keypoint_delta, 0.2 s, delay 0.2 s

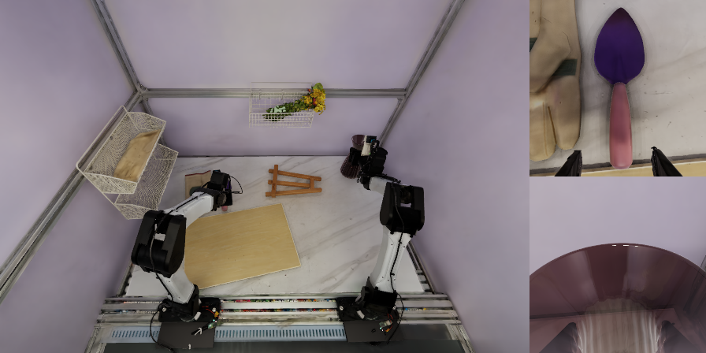R 455 717 760, 5 21 98, 100 1 -5, 64. L -186 798 536, -8 83 56, 99 0 13, 51. Camera 882, 0 77 64, 100 -1 0

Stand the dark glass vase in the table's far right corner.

R507514500549485500466484503 L500500500495500499504500500
